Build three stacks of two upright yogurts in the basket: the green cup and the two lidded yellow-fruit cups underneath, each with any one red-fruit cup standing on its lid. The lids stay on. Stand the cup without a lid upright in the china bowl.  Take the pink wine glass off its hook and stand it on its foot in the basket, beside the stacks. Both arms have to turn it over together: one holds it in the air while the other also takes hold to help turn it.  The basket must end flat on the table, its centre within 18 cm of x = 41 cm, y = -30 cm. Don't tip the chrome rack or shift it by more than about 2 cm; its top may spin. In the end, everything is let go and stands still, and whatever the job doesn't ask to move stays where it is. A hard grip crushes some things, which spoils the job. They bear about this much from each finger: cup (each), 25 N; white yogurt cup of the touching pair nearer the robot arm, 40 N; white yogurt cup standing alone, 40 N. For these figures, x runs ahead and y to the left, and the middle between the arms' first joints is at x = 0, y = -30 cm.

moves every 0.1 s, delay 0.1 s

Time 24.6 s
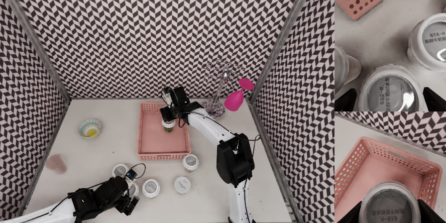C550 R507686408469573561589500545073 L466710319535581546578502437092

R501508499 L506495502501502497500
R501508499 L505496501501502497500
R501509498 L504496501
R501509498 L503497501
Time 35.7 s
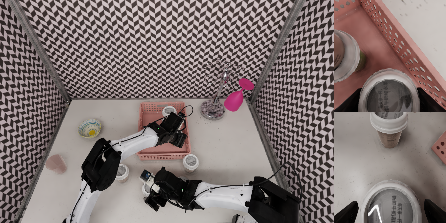C550 R487710322439573531545500589094 L517708385532580550585500447072

R500500500500500500495 L500500499500500501518
R500500500500500500495 L500500499500500501518
R500500500500500500494 L500500500500500501511
R500500500500500500494
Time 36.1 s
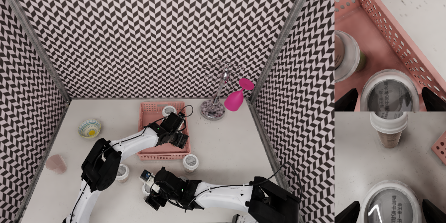C550 R487710322439573531545500589088 L517708386532580551585500447088

R500500500500500500494
R500500500500500500494 L499499500
R500500500500500500494
R500500500500500500494
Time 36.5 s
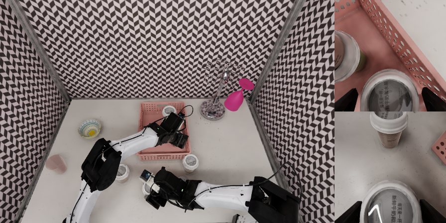C550 R487710322439573531545500589079 L517708386532580551585500447088

R500499500500500500494
R500499500500500500494
R500499500500500500494
R500500499500500500495
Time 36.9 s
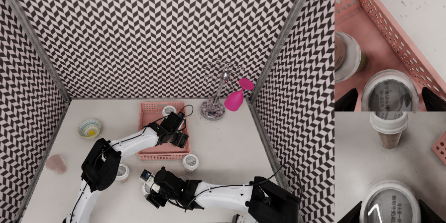C550 R487709322439573531545500589072 L517707386532580551585500447088

R500489499500500500495 L501480501502500498500
R500477500500500500495 L504459502504500496500
R508463501500502500507 L492449496503500497500
R515450502501505502500 L479444489501499499500
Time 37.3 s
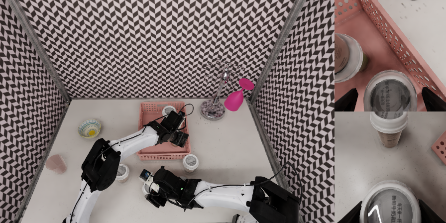C550 R487706321440574530545500589072 L518703386532580551585500447088

R525450503501507502500 L464453483499499501500
R532457503500509501500 L458461480498499501500
R528475502499508498500 L462476485
R529481504499508497500 L461489483496500501500
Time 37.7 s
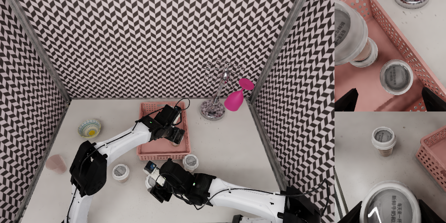C550 R493692323439571534550501587072 L510692383530580551585501448088

R530480506499509498500 L462494480496500501500
R523482506500507499500 L471493481497501500500
R521478510501508501500 L471486481
R520479513502508501500 L471484479500501497500
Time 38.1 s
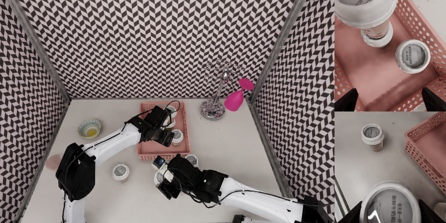C550 R501687325444574538556500583072 L498693378526584548586503449088

R522480518501509501500 L465488472499500497500
R523479522502510502500 L466487470500500497500
R519481525502509502500 L469489468500500497500
R516484525502508502500 L471490467500500497500
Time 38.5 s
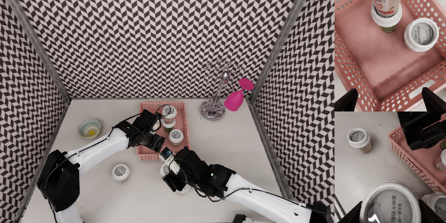C550 R507684331449574543564500577072 L487693370524585546586502450088

R513486527502507501500 L471492466500500497500
R510488528502506501500 L470493466500500497500
R508492529501505501500 L469493465500500497500
R507493529501505501500 L469493465
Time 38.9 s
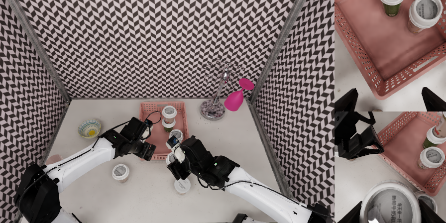C550 R513681342454574549573500568072 L477691359524586546587502450088

R506493529502505501500 L469494464499500498500
R505492530503505502500 L468496463
R506491531503506502500 L468498463
R505490533504506503500 L466500461498500499500
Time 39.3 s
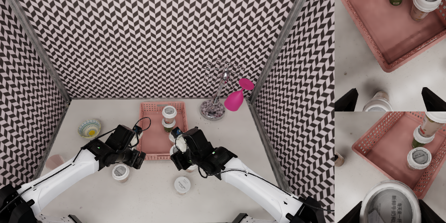C550 R517682351460576551578500562072 L467689349524585546587502451088

R505489534505506503500 L467501461
R504490533505506503500 L468501462497500499500
R501490525505504503500 L477503471497501499500
R501490522505504503500 L480506474497501499500
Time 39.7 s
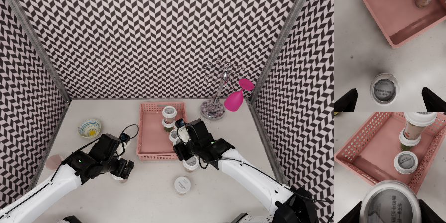C550 R520683360464576554583500555072 L457687340524585547588502452088

R502491520505503503500 L483508475496501500500
R503491521505504503500 L482508474497501500500
R502491520504504502500 L485505478
R500492518504503502500 L488509482
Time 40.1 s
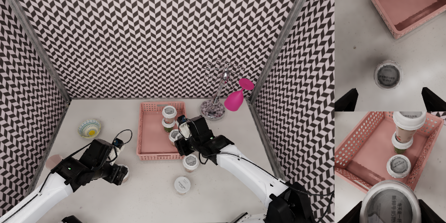C550 R522683364466576556585500552072 L452688335523586546588502452088

R500492516505503502500 L491512486497501499500
R502493515504503502500 L493514488497501499500
R502494514504503502500 L494513490
R502494514504503502500 L495511490
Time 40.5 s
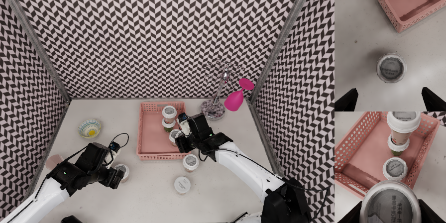C550 R523684367468576556587500550072 L450691333522587545588502453088

R501494514505503503500 L496510491
R500492513505503503500 L497509493
R499492511505503503500 L499506494500501497500
R498492508504502502500 L500504496501501497500
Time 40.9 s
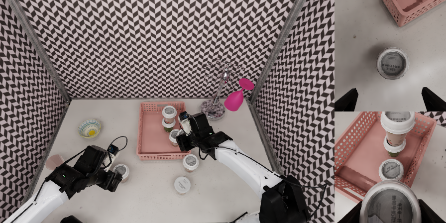C550 R524684369468575557587500549072 L448693331521588543588502453088

R498492507504502502500 L502501497501501497500
R499492507504502502500 L502502497501501497500
R499492507504502502500 L502502497501500497500
R499493506503501502500 L502502497501500497500
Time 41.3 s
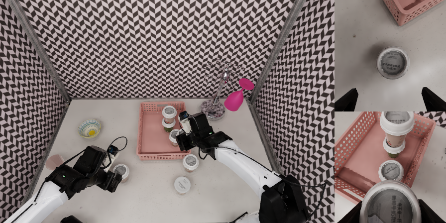C550 R524684370468574559588500548072 L448693331521588543588502452088

R499494504 L501501498501500497500
R500496503
R500497502
hold
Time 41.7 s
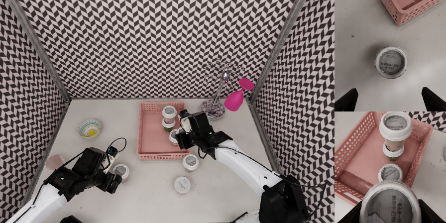C550 R523683371467573560588500547072 L448694330524587544588501452088

hold
hold
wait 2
R496501507 L505508506
R492501514 L511516512
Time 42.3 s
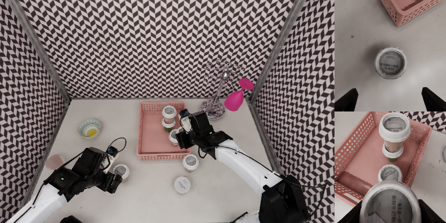C550 R523682372467573561588500547072 L448694331524586544588500452088

R488502523 L513526516
R487503524 L513528518
R489503521 L512524517
R491503517 L511516517503500499500
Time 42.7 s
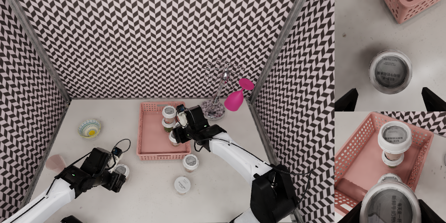C550 R519683380468573560588500547072 L451704334523588541588500452088

R492503514 L511511516503500498500
R493504513 L509511514
R495504508 L507508509
R497505505 L506507507
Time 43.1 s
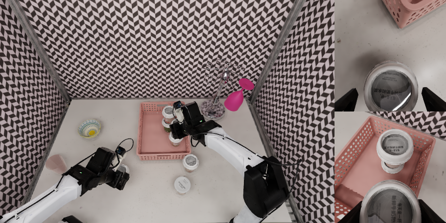C550 R517684384468573560588500547072 L453707338524587543588500453088

R497506503 L505507506
R497507503 L504509505
R497509502 L503507503
R498510501 L503504501
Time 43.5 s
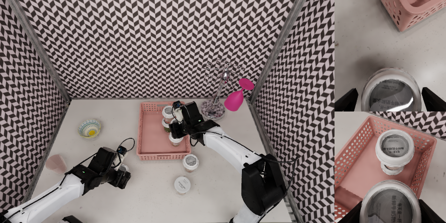C550 R517685385468573561588500547072 L454709339524587544588500453088

R499510500 L503502501
R499512498 L502503500
R500513497 L502503500
R501514496 L502503499
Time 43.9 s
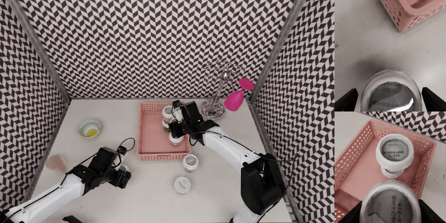C550 R516684386467571562588500547072 L454709340524586544588500453088

R501515495497500498500 L501503499
R501515495497500498500
R501515495497500498500
R502514495497500498500
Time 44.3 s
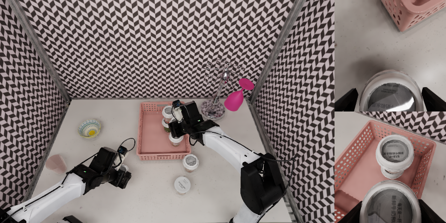C550 R516685386467571562588500547072 L454710340524587544588500453088

R502512495497500498500
R502508497
R501504498
R501502499
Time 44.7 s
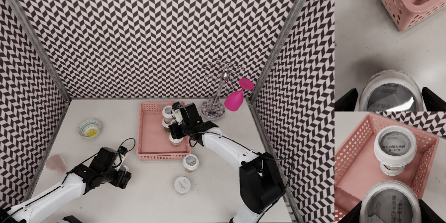C550 R517687385468573561588500547072 L454710340524587544588500453088

hold
hold
hold
R500500499500500500522 L500500500500500500495
R500500499500500500522 L500499500500500500495
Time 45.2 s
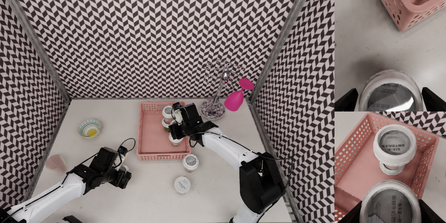C550 R517687385468573561588500547081 L454710340524587544588500453087

R500500499500500500513 L500499500500500500494
L500499500500500500494
L500499500500500500494
L500499500500500500494
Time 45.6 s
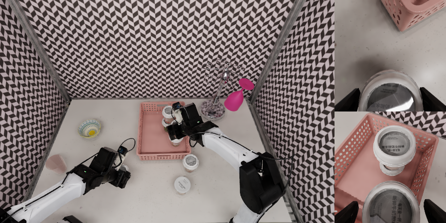C550 R517687386468573561588500547094 L454710340524587544588500453079

L500499500500500500494
L500499500500500500494
L500499500500500500494
L500499500500500500494
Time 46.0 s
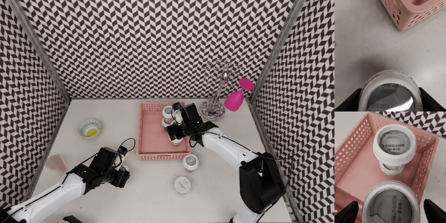C550 R517688385468573561588500547094 L454710339524587543588499452071

R499478502503500502500 L500486501501500501495
R498456504506500503500 L500473501501500501495
R503452494504500502500 L506460506501498500500
R508451484503500502500 L511451512503496499507
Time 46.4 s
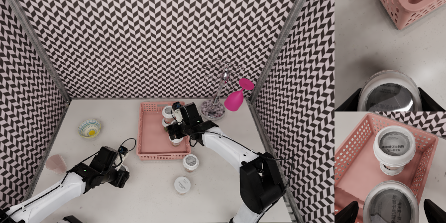C550 R517683386468572562588500547094 L455706339524588542588499452070

R511464477500499500500 L512455513503495500500
R513484472497499499500 L513463513501494501500
R514501470495499498500 L513469514498493502500
R514509469495499498500 L513471514499493502500
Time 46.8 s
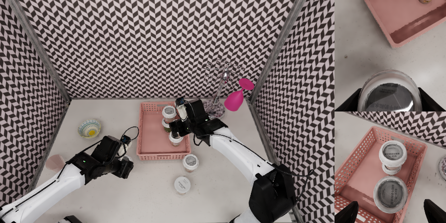C550 R520675379467571563588500547094 L461692344524587544589499454070

R514515467495499498500 L516468517500492502500
R514514467496499498500 L517467518501491502500
R511511473 L514473516501491502500
R511509472497499499500 L513477517501490501500
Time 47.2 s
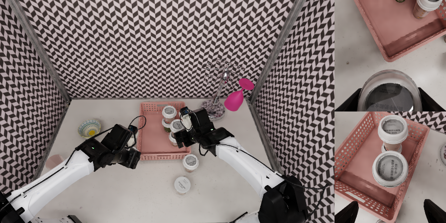C550 R525681369469575559588500547094 L469683349521587545591499459070

R511510470497498498500 L513480517500488502500
R514512463496498498500 L518486521501485502500
R515511460496498498500 L521491524502482501500
R516510459497498499500 L520499525502481501500
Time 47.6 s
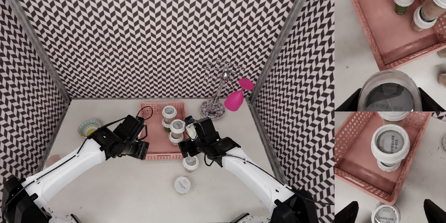C550 R530685359470577556588500547094 L477679355516587546595499468070

R516509460498498499500 L517502526502482502500
R510507472498498499500 L509500520502486501500
R508507475498498499500 L508499518503488501500
R507508478498498499500 L507498517503490501500
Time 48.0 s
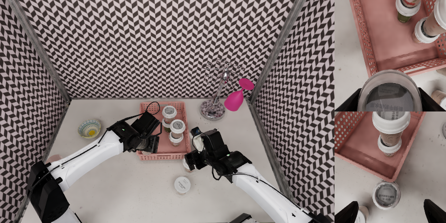C550 R535686350470577556588500547094 L483682360510588546598500480070

R509510475497498498500 L510498519504492501500
R507505480498498499500 L507499515503493501500
R503507487 L505499513503494502500
R501511491 L504497513503494502500
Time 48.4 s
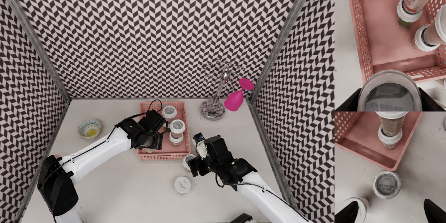C550 R537689344470578555588500547094 L486684364507588547599499487070

R500513493498498499500 L504497513503495502500
R498510496 L503498512503496502500
R497506499 L502498511503496502500
R496505499 L503498511503496502500
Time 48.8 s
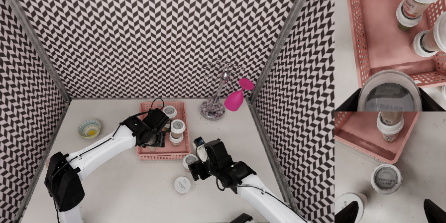C550 R538693342472580553588500547094 L489684366506588547599499490070

R496504500 L503498511503496502500
R496502500 L502497509503496502500
R496499500 L499497507503497502500
R496497500 L497496505503498502500
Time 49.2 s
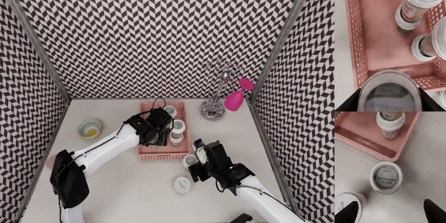C550 R538696342471580553588500548094 L490685368505588548600499492070

R497497500 L496495505503498502500
R497497500 L497495505503498502500
R497497500 L496495505503498502500
R498498500 L497496504502499502500
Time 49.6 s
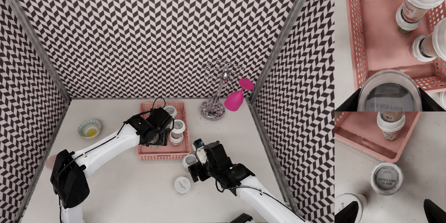C550 R538695342471579553588500548094 L490685368504587549600500493070

R498498500 L498497503
R499499500 L499499502
hold
hold
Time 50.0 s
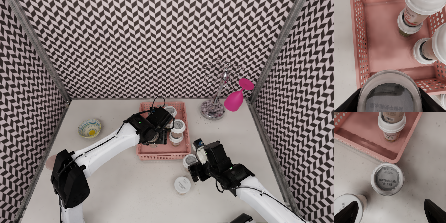C550 R538695342470579554588500548094 L490684369502587550600501493070

hold
hold
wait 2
R496507502 L500503505
R492515505 L501507509
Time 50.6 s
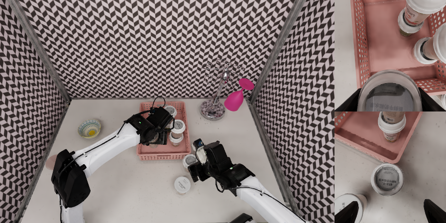C550 R538695342470579554587500549094 L490684369502587550600501493070

R488526512 L502518515
R487534520 L503527520
R488529523 L502535521
R490520522502503501500 L502540517
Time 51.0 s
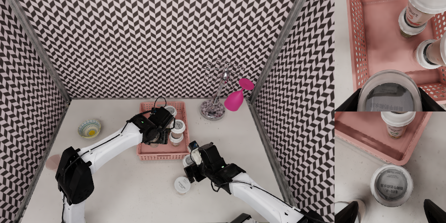C550 R534706345471581550586500551094 L490690374501587550600503494070

R492508518503503502500 L503536510
R494505514503502502500 L505530507
R496505510502502501500 L505524506501501497500
R498507508 L504522505501501497500
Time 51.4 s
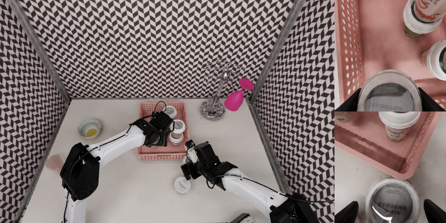C550 R532708349470580552586500551094 L490699376500587549600504494070

R499508505 L503521504
R500507503 L501520502
R501506502 L501517501
R502505501 L500516501
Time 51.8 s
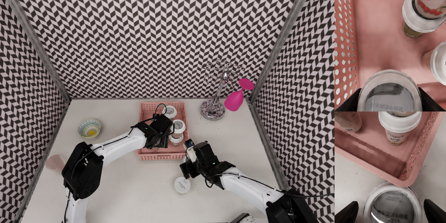C550 R531708351469578554586500551094 L491704377501586550600503493070

R502505500 L500516501
R502506500498502499500 L500516500
R502506500498502499500 L499516499
R502505500 L499514499
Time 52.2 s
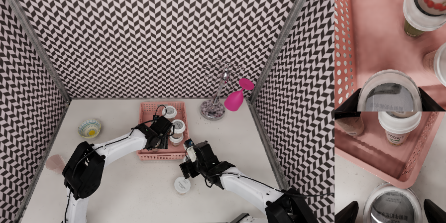C550 R531709351469579553586500550094 L491706377501586551600503494070

R502503500 L499511499
L499509500
L499508499
L499509499
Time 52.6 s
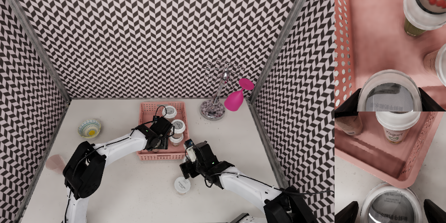C550 R531710351470579553587500549094 L491707377501586551600502493070

L499508498
L500505499
L501502499
hold
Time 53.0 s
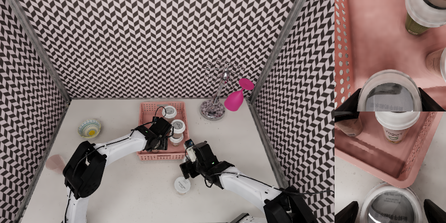C550 R531710351470579553587500549094 L491709377502586550600502493070

L500502498
L500501498
L500501498
L500501498
L500501498
L499501498
hold
L500501498
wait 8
R500500500500500500495 L499501499499500500515
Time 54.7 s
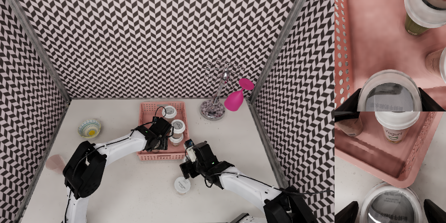C550 R531710351470579553587500549094 L491709377502586551600501493070

R500499500500500500495 L499501499499500500515
R500500500500500500494 L499499500500500500510
R500500500500500500494 L499497503
R500500500500500500494 L499496504
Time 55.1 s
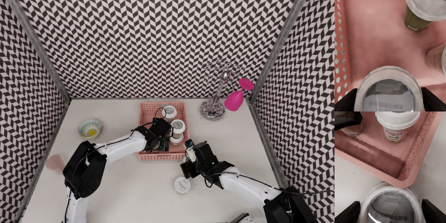C550 R531710351470579553587500549086 L491710376503588548600501492084

R500499500500500500494 L499496504
R500499500500500500494 L499496504
R500499500500500500494 L499496504
R500499500500500500494 L500496504
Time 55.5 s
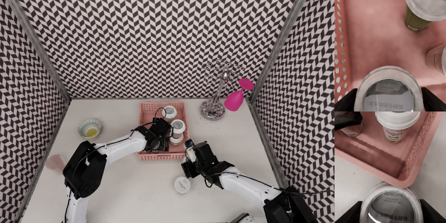C550 R531710351471579553587500549076 L491710376503588548600501492085

R500499500500500500494 L500496503
R500499499500500500494 L500496503
R500499499500500500494 L500496503
R500495497500500500495 L500491502
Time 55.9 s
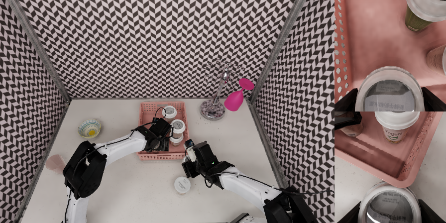C550 R531710351471579553587500549072 L490710376502587549600502493085

R501491494500500500495 L501486501
R498480495503500502507 L504477503503500498500
R495469498506500504500 L507469505504500496500
R495464495505500504500 L505463500503500497500
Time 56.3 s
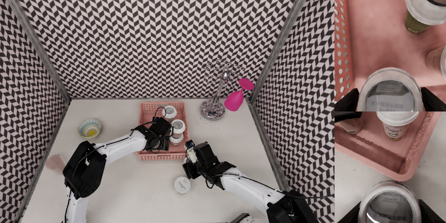C550 R532709349471580552587500549072 L491708377502587549600501493085

R498463491503501502500 L501459494501501499500
R496457495501501501500 L494459482500505500500
R495454499500501500500 L489461473499508501500
R491451507 L484471463499513501500
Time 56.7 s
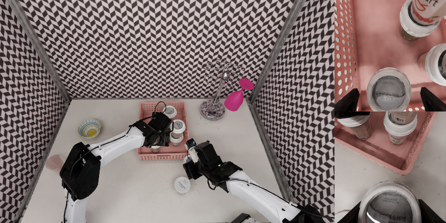C550 R531697347469579553587500550072 L490697376504585552600500491085

R490452510499501499500 L481483455497517502500
R485458512 L482494451496520502500
R481465514 L487496453497522500500
R478476512 L489495455498523498500
